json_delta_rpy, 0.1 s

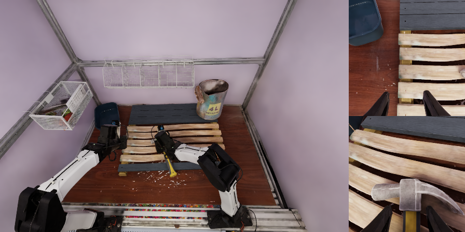R 399 14 74, 67 32 -67, 33 -94 -12, 44. L 379 231 152, 67 -2 -75, -3 -100 0, 45. Camera -85 -61 878, 65 -2 -76, -5 -100 -2

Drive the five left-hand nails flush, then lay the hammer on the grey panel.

{"right": {"position": {"x": -0.1, "y": 0.4, "z": 6.7}, "grip": 0.51}, "left": {"position": {"x": 0.0, "y": 0.3, "z": -0.1}, "grip": 0.52}}
